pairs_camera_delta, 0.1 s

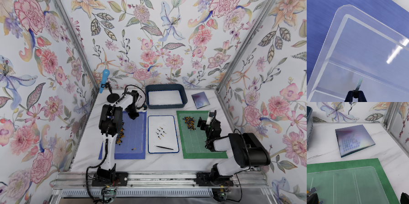R 389 124 926, 21 -52 83, 98 10 -19, 94. L -153 125 1000, -1 66 75, 47 66 -58, 7. Camera 873, 1 -64 -76

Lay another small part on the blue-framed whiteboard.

R: position x=+0 y=+0 z=+0 | L: position x=+16 y=-15 z=-33 rotation rx=+0.9 ry=+7.3 rz=+8.5 grip=-5
